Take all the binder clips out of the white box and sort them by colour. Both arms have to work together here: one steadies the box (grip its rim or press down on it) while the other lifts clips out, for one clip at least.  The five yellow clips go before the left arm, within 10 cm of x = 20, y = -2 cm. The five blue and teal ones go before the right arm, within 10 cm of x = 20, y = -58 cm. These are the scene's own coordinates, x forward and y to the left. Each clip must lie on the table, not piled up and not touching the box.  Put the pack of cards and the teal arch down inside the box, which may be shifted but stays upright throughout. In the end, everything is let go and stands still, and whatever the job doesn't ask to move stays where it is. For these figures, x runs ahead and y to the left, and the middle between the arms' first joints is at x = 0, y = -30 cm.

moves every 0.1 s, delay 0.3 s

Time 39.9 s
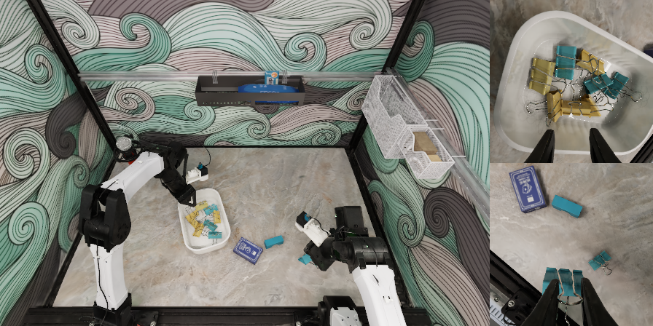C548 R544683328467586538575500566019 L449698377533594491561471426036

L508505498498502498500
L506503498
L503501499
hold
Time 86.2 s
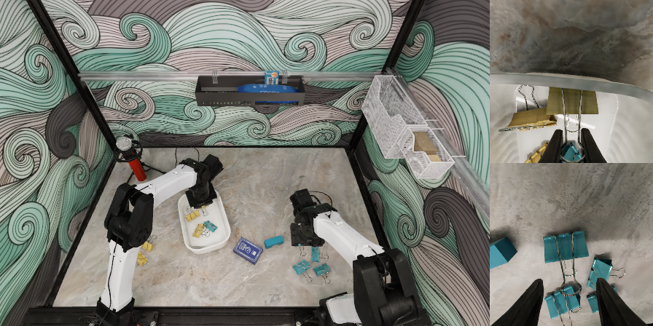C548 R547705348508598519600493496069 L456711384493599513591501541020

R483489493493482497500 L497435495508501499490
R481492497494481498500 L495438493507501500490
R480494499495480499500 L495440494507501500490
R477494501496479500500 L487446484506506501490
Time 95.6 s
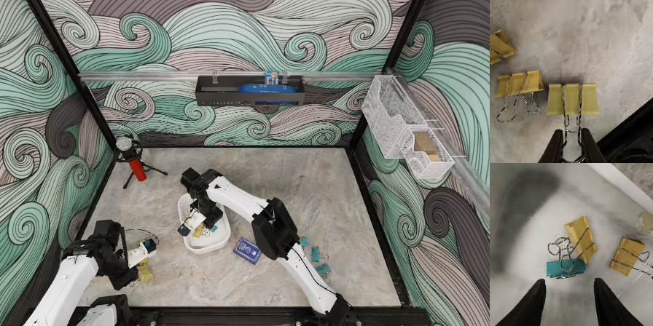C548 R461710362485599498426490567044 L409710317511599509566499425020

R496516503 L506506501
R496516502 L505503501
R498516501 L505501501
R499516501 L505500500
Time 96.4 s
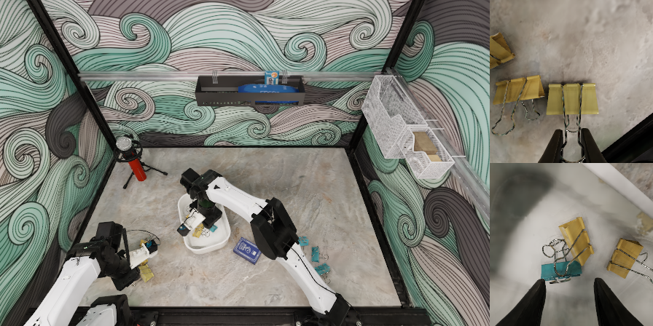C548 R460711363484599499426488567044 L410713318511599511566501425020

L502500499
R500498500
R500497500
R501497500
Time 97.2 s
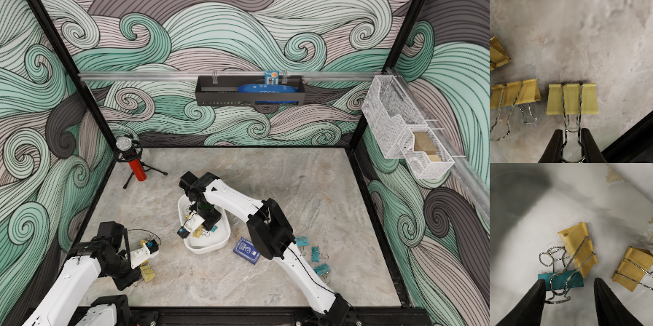C548 R459715363486599498425491566044 L411713318513599510566499425020

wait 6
R501499500500500501460 L500500500501500500514
R501499500500500501460 L500500500501500500513
R500499500500500501477 L500500500500500500512
R499498500500500501483
R499498500500500501483
R499498500500500501483
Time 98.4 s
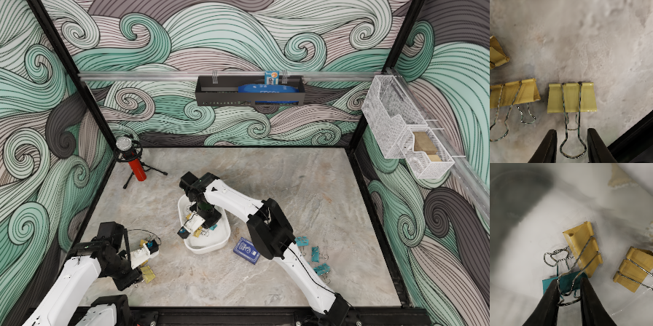C548 R460715363486599498425491566018 L411713318513599509566499425031

R500490499501500502490
R501482499502500503490
R501467498504500504490 L500493501
R500454499506500507490 L500486501
R500456499506500506490 L500483501
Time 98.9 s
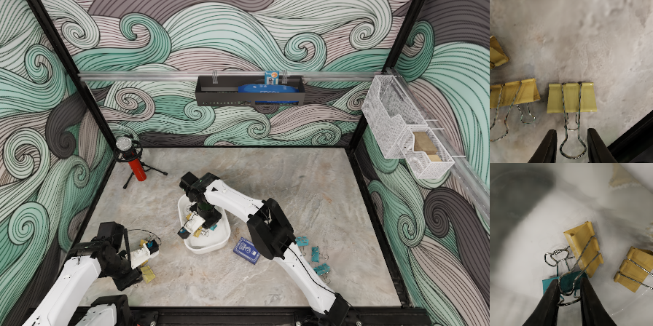C548 R461715362487599498425491566018 L411713318513599509566499425031

R502449498506501506490 L500469503501500500506
R503445498507501507490 L501459503501501500506
R504439497507501507490 L510454509501506500500
R504429497509501509490 L519456513500512501500
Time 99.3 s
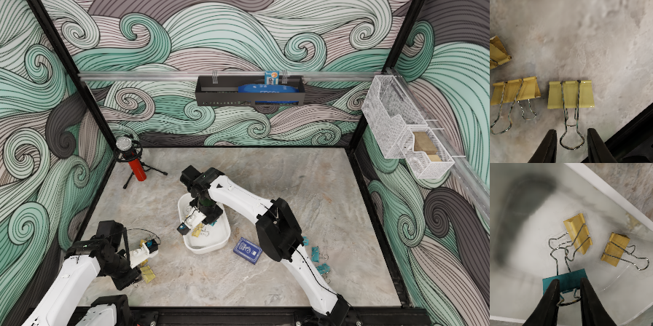C548 R461701362480598504426482565018 L411710318513599509566498425034

R512436495507504507490 L526471514498515501500
R522449491505506505490 L525485516496514502500
R525465491502506502490 L519493515497510502500
R533486490498508498490 L518494519500510502500
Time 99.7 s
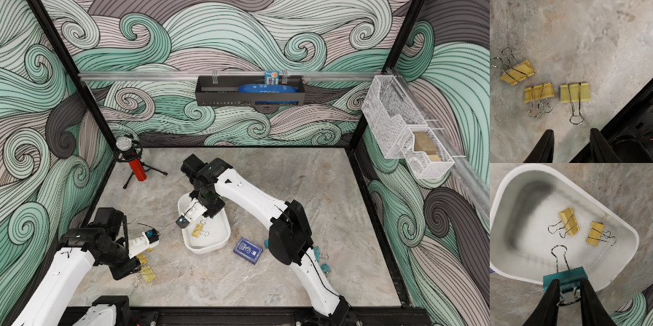C548 R462683361472595510428472563018 L416696323515598510555501417037

R537500492496510497490 L518492522503511502500
R541508492495511496490 L520491525504512502500
R541506493496512497490 L520492527504513502500
R537501494497511498490 L521492528504514502500
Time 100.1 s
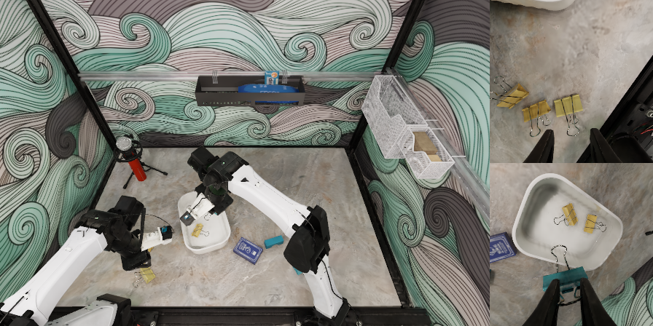C548 R472675355472596511431473567018 L424695325515599501543495410037

R535500495498511499490 L520492527505514502500
R536502494497511498490 L521492528505515501500
R538504492497512497490 L521493527505516501500
R537504493497511497490 L521493527504516501500
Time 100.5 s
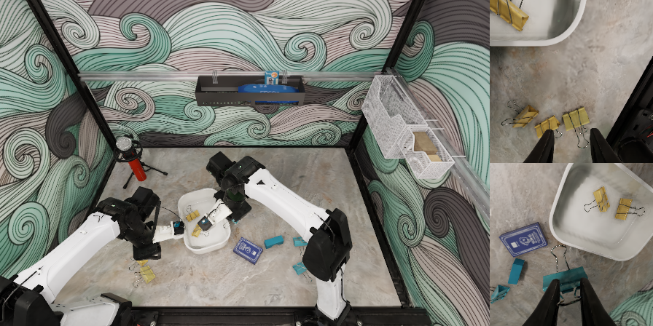C548 R486677351479597507436481574018 L431694332514599499530495405037

R538504492497511497490 L522494526504516501500
R539505492496511497490 L523493526504517501500
R539506491496511496490 L522494525503517501500
R540506490496511495490 L522494525503517500500
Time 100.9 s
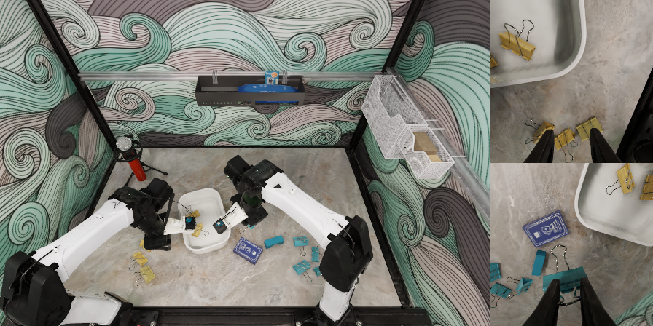C548 R498679347482598505443486581018 L438693338514599498515496401037

R541506488496511495490 L522494524503517500500
R541506488496511494490 L522494522502517500500
R543506488495511494490 L525495522502518500500
R542507488495510494490 L525496522501519500500
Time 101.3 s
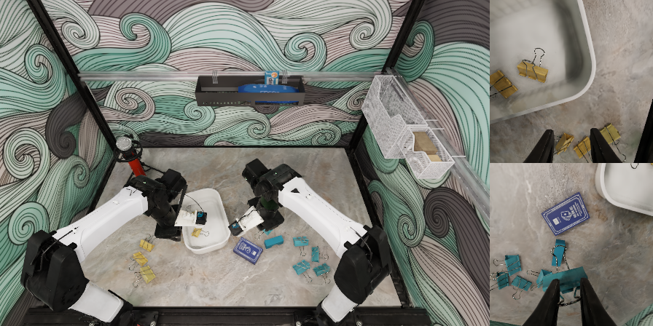C548 R511681343486599502451491587018 L445692345514599498500498400037

R537507490496509494490 L522497518500517500500
R531506490496506494490 L519503516500515500500
R525504493497504495490 L517507513499514500500
R521504494497503495490 L515509512499512500500
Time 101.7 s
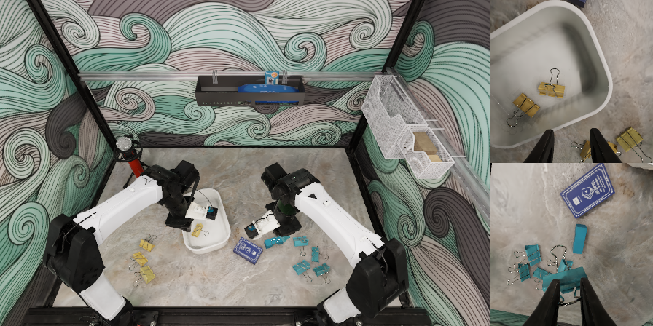C548 R524683339490600499461497592018 L454691353514599497483500401037

R514503496498502496490 L512511510499509499500
R508501498499501497490 L508510508500506499500
R505501499 L507510507501504499500
R505501500 L506509506501503499500
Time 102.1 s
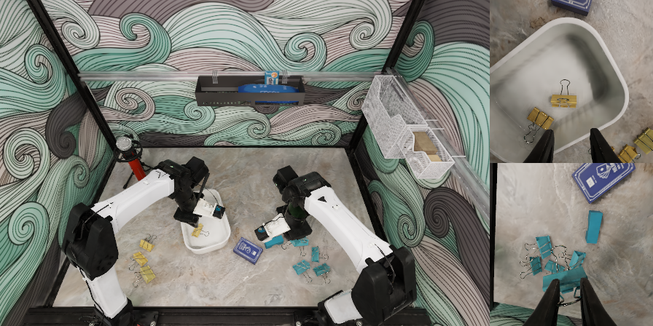C548 R530683337493600498465500594018 L458694356513599494473498404037

R505501500 L505510505
R504501500 L504512504
R503501500 L503514503
R502501500 L502516502
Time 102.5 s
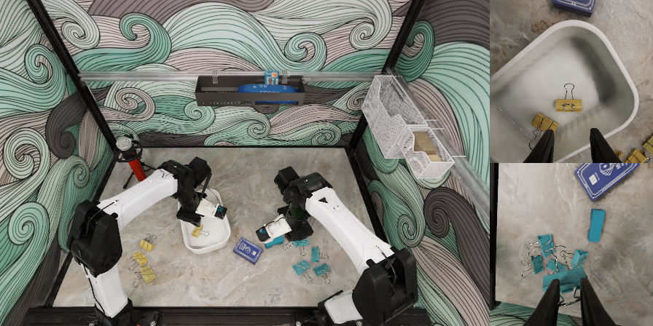C548 R530683337493600498465499594018 L459696358514599496471500404037

L502513501
L501510501
L501507500
L501507499
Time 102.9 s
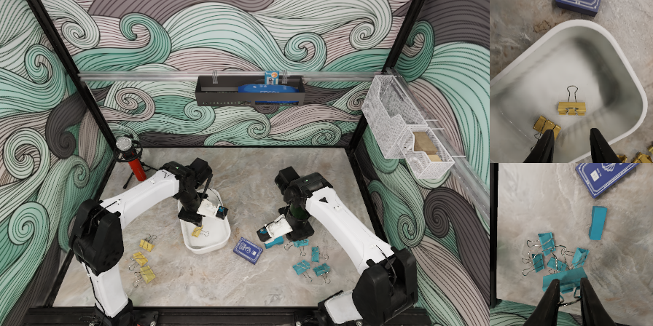C548 R531684337495600498465500594018 L459698358514599496470500404037

L500507499
L500507499
L500506499
L501504499
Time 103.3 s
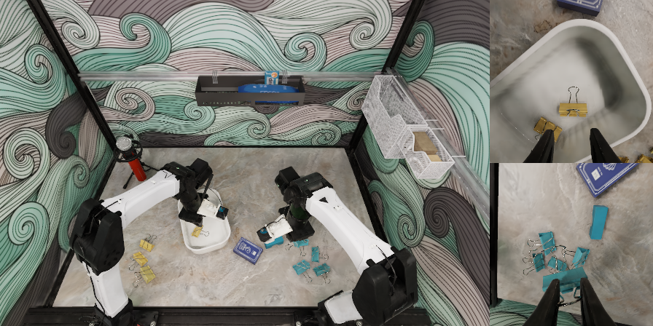C548 R531684337495600497465501594018 L460698359514599496470500405037

hold
hold
hold
hold
